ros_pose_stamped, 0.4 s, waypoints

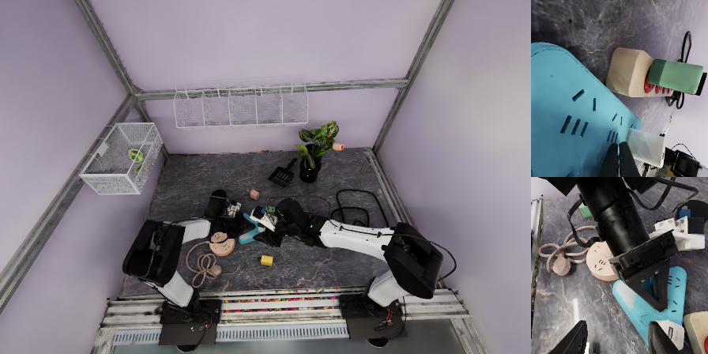R 228 66 133, 19 80 -57, 95 -30 -10, 51. L 289 98 48, 18 -79 -59, 14 -57 81, 0. Camera -111 26 876, 62 1 -78, -3 -100 -3
right_pose: {position: {x: 0.2284, y: 0.0660, z: 0.1328}, orientation: {x: -0.727, y: -0.504, z: -0.347, w: 0.311}}
right_gripper: {position: 0.0514}
left_pose: {position: {x: 0.2895, y: 0.0984, z: 0.0476}, orientation: {x: 0.885, y: 0.102, z: 0.049, w: 0.451}}
left_gripper: {position: 0.0000}

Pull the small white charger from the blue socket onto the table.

right_pose: {position: {x: 0.2605, y: 0.0430, z: 0.1232}, orientation: {x: -0.836, y: -0.478, z: -0.172, w: 0.208}}
right_gripper: {position: 0.0521}
left_pose: {position: {x: 0.2818, y: 0.1025, z: 0.0346}, orientation: {x: 0.891, y: 0.118, z: 0.037, w: 0.437}}
